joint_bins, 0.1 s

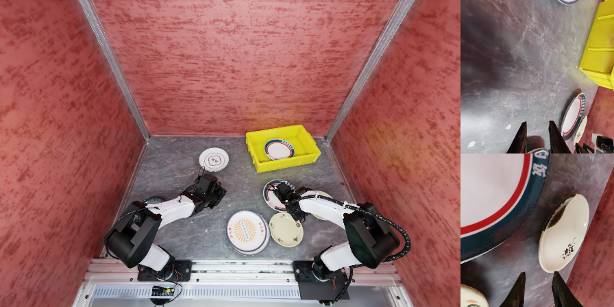R joints 30 86 43 -51 39 7, 235 -296 57, 27 -58 -77, 32 -70 64, 26. L joints -32 86 38 3 7 -77, 309 85 70, 53 -48 -71, 45 -55 70, 23. Camera -121 59 889, 64 -1 -77, 0 -100 1

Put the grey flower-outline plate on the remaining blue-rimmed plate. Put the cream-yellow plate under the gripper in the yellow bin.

128 128 128 128 128 128 77 131 132 129 134 125 124 68
